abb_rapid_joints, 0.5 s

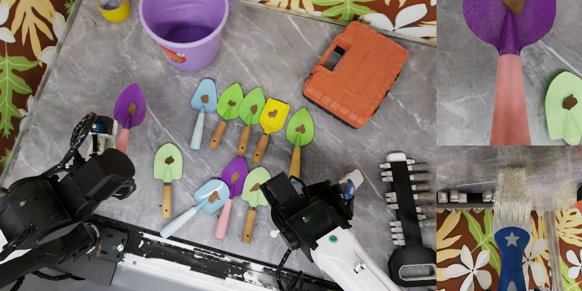R joints 44 84 46 -54 58 -80, 251 -253 121, 57 -64 -52, 78 62 9, 22. L joints -38 51 44 -60 -25 -42, 195 239 150, 54 11 -84, 15 -99 -3, 25. Camera 146 3 756, 21 6 -98, 25 -97 0
T_ROB_R: MoveAbsJ [43.8,84.0,46.0,-54.2,58.2,-80.3], vmax, fine, tool0;
T_ROB_R: g_MoveTo 22.5;
T_ROB_L: MoveAbsJ [-38.5,50.7,44.1,-59.9,-24.8,-41.8], vmax, fine, tool0;
T_ROB_L: g_MoveTo 24.9;

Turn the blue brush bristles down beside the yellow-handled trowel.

T_ROB_R: MoveAbsJ [38.4,84.4,42.0,-45.9,27.8,-89.0], vmax, fine, tool0;
T_ROB_R: g_MoveTo 0.0;
T_ROB_L: g_MoveTo 0.0;
